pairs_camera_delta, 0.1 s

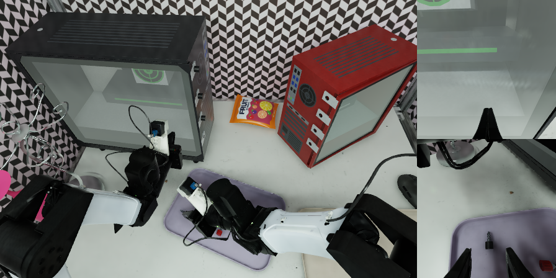R -46 187 702, -67 6 74, 53 -66 53, 39. L -104 -7 753, 22 -69 69, 97 12 -19, 0. Camera 725, -8 -62 -78

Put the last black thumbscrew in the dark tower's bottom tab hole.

R: position x=+1 y=+10 z=+11 rotation rx=+0.6 ry=+1.4 rz=-2.6 grip=-1
